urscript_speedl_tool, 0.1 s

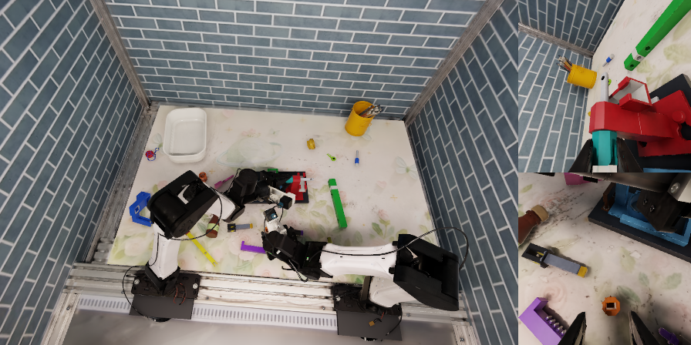R 54 852 278, -37 68 63, 87 2 48, 39. L 114 815 450, 86 23 46, 1 88 -47, 22. Camera 911, 2 86 51, 100 -2 0

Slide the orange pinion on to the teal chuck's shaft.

speedl(in_tool([-0.004, 0.002, 0.039, 0.01, 0.01, -0.02]), a=5) # right
rq_move(150) # right
speedl(in_tool([0.000, 0.000, 0.000, 0.00, 0.00, 0.00]), a=5) # left
rq_move(225) # left
